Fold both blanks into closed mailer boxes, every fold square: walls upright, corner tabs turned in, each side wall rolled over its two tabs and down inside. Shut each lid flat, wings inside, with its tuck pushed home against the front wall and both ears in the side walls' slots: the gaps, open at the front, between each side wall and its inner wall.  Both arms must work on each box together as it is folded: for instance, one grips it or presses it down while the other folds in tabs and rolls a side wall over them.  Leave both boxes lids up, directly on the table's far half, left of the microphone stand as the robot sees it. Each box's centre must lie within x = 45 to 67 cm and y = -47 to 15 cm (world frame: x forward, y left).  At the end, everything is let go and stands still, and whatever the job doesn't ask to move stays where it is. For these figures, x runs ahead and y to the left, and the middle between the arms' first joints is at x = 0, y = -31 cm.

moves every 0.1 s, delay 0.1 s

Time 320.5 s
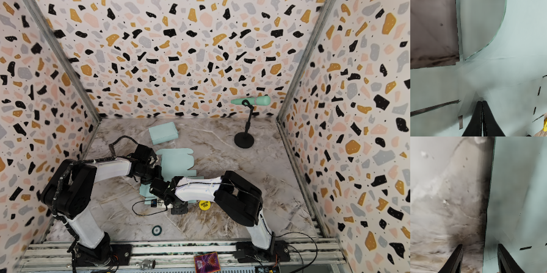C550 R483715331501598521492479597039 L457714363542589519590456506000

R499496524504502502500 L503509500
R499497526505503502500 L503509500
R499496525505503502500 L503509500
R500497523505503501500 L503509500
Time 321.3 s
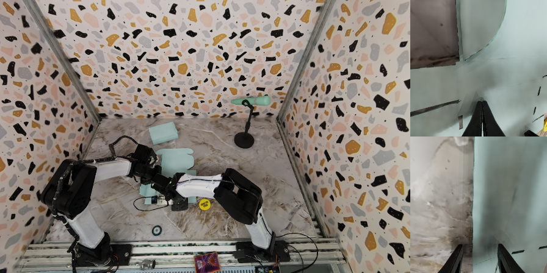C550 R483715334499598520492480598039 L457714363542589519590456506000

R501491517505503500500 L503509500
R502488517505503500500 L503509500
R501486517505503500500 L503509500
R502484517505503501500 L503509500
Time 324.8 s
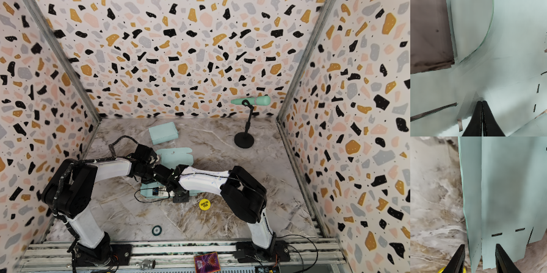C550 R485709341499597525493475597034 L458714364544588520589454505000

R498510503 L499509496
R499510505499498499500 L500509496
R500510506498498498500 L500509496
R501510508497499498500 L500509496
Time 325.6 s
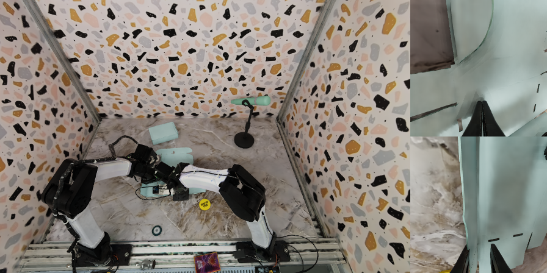C550 R483709343496598522493478597023 L458714364544588520589454505000

R503511502497499497500 L496479501
R503511501493499497488 L496469505
R503511501489500496488 L497460510503501499500
R503512501486500496483 L498463523504501504514
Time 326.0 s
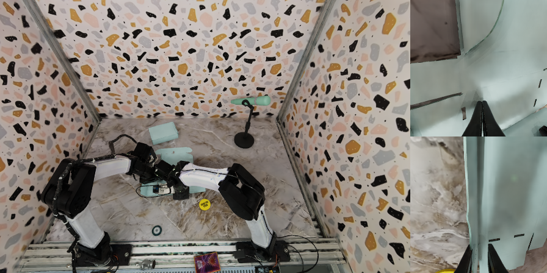C550 R483709344497598518492482598011 L456711363542590514590457508000

R505512498484499496489 L497470534504501510510
R506513496481499495500 L496479537503501515517
R507513495479498495500 L493490531499501519508
R506513495478498495500 L492494524497501521515
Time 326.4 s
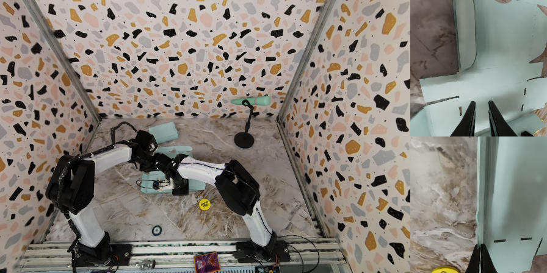C550 R483708345498600505493495600002 L455704375531593518594467508019

R507513494477498495499 L492490523497501521511
R507514493482498495499 L492488524498501521516
R507514491487498496499 L490488524498500521511
R508514490491498496521 L490489519498500522515
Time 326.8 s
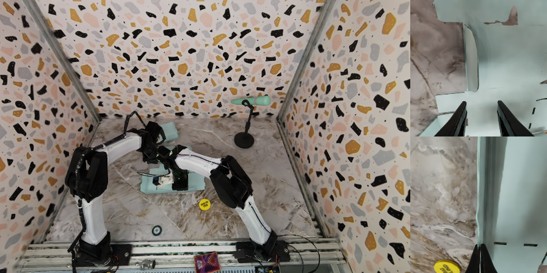C550 R482708346499600492493508599002 L454703385512598516599486509040

R507514491492498497521 L490490514497500522510
R507500494493499496514 L492491505497500517505
R507485496494499496500 L493492499498500511500
R506474499496499497500 L493502496499500506500
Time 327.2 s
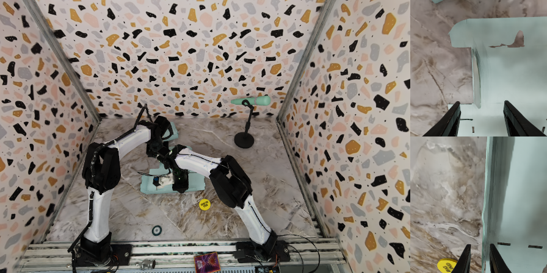C550 R483707345500599488492512599021 L453702389496599514600503508049

R506469500497500498500 L495511498500500503500
R511473494500500501500 L497517500
R516475490504501504500 L499519501
R519480487509502508492 L501515504
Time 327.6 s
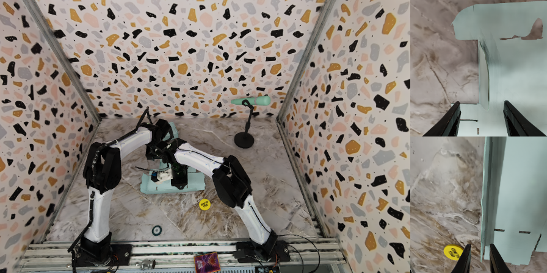C550 R485700344500599488491512599021 L451707387493599511599506508049

R515482490513502512492 L502513505
R508488495516503514491 L501507505503500500484
R503494499517503514495 L499503505502500500484
R502498501517503514500 L498500504502500500475
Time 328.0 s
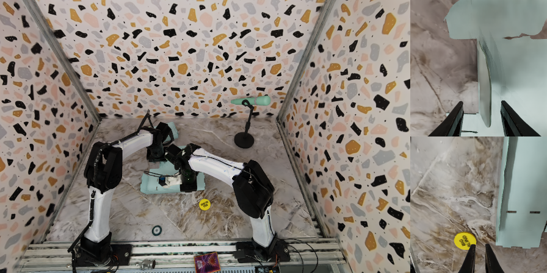C550 R492695338490599498493501600008 L451711387493599512599506508034

R501498501518503514500 L498500504502500500483
R500495502519503515492 L497500503501500500474
R500493502519503516492 L496499502501500501482
R495502506515503513500 L497498503
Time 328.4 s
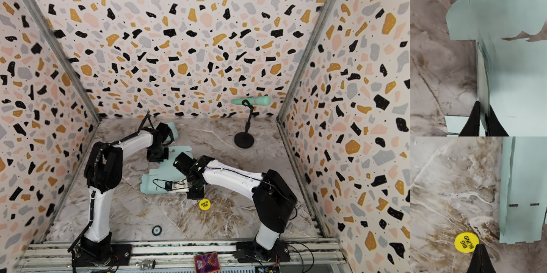C550 R497697335480597511494487599000 L451712387493599512599506509001

R492511509511503509500 L498498502
R488510512502524510500 L498498502501501500522
R490506510493544513500 L498498502501500500522
R491502509487561516500 L498483502501500500515
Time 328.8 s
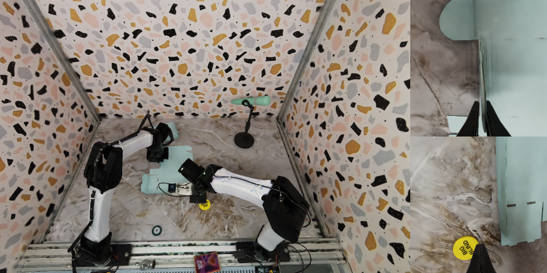C550 R496698335474595518511485598000 L451712387493599513599506509021

R493503507483569517500 L499468502
R495504506481574517500 L501457502
R496504505480576518500 L502451503
R496504505480577518500 L505466502502501494495
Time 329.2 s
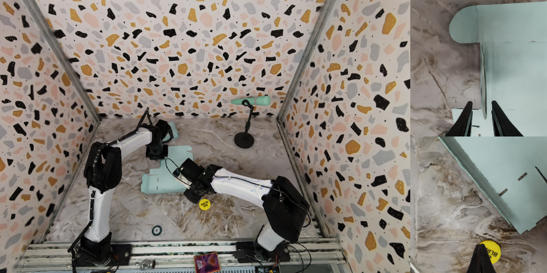C550 R495698336473594519571506570000 L451705389493599513599505509022

R496504504479577518500 L509480502502501488495
R498517502485556514500 L514487503502501482491
R501531500492535509500 L518487505504500479494
R503536500497519505500 L523483509506501476494
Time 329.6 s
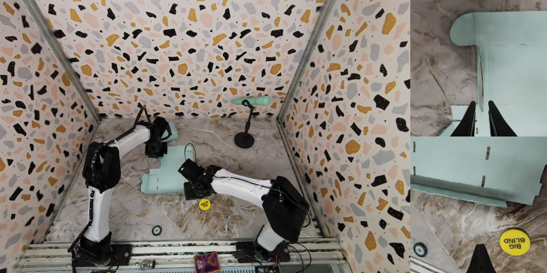C550 R496702335474595518596524516000 L451705389502599511599497511012

R500532502500510504500 L526479511508501475500
R493523510503505505500 L528478514509501473491
R491519515504503505500 L528478514509501473493
R491512514504502504500 L525488514508501478500
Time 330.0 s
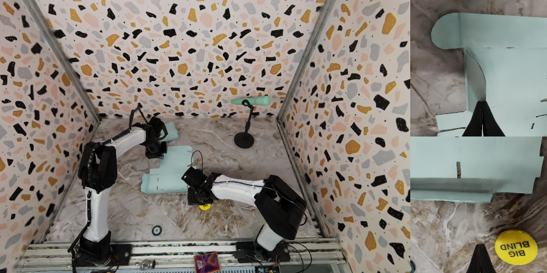C550 R497711334475595518597524509000 L456706391521597513597478511000

R493507511503502503500 L521497513507502483500
R495503509503502503500 L518501512507501487500
R497503508503502503500 L515505511506501489500
R497504507502502502500 L512508510505501490500
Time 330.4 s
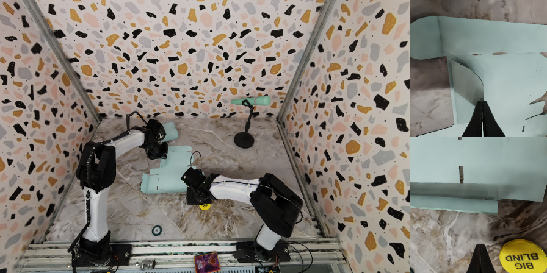C550 R496712335473594519596526509000 L459710393531594517594468510000

R498504506502502502500 L510509509504501491500
R499503505 L509507508503501492500
R500503503 L509507506502501493500
R500501502 L508511504501501495500
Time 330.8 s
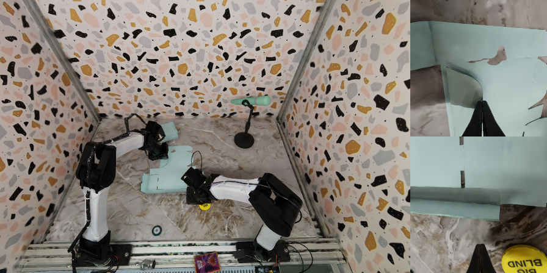C550 R496712336472594520596527509000 L459711394535591520592463509000

L507511502500501496500
L505510500500501497500
L504507501501500497500
L504509501501500497500
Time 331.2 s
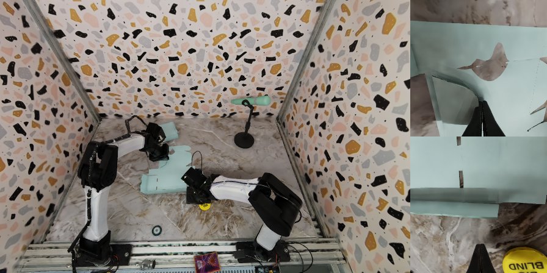C550 R495712336471594520596528508000 L460714394536591519592461509000

L503510501
L503510500
L503510500
L503510500
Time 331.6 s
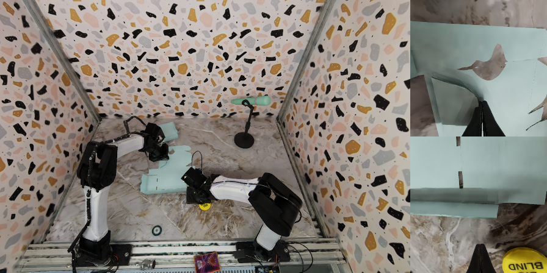C550 R495712337471594521596527508000 L460714395539590519591459509000

L503510500
L503510500
L503510500
L503510500
L503510500
L503510500
L503510499
L503510500
L503510500
L503510499
R500501510 L504510500
R499502520500499499500 L503510500
R497501526 L503510500
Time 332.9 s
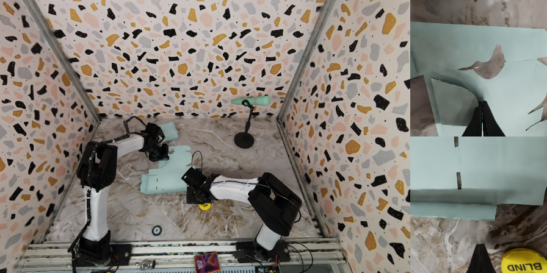C550 R497714338474594520596526507000 L460714395539590520591459509000

R493497527500496501500 L503510500
R492494518501495502500 L503510500
R493494510500495502500 L503510500
R493495507500496502500 L503510500
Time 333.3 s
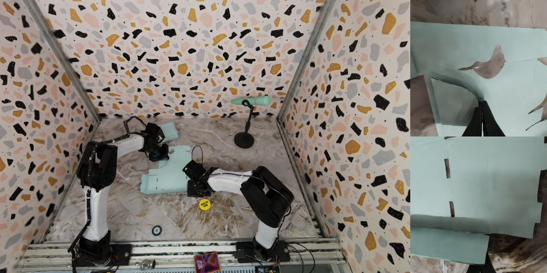C550 R497714345474594521597525507000 L460714395539590520591459509000

R493496510500497502500 L503510500
R493496515500497502500 L503510500
R493496516500497502500 L503510500
R491495516500497503500 L503510499
